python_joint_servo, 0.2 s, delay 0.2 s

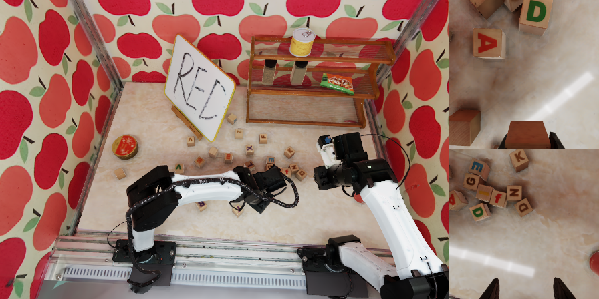R joints 12 58 56 -64 -1 -4, 220 -254 180, 39 9 -92, 28 -96 3, 48. L joints -67 107 75 -41 -8 -26, 181 -59 72, 24 -21 -95, -64 -77 1, 29. Camera -149 27 955, 50 3 -86, 5 -100 -1
right.servo_j([0.207, 1.020, 0.970, -1.121, -0.011, -0.075])
right.gripper.move(0.048)
left.servo_j([-1.167, 1.863, 1.303, -0.714, -0.134, -0.447])
left.gripper.move(0.029)

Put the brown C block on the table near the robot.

right.servo_j([-0.033, 1.012, 0.957, -1.115, -0.135, -0.300])
left.servo_j([-1.242, 2.038, 1.510, -0.740, -0.158, -0.471])
left.gripper.move(0.016)
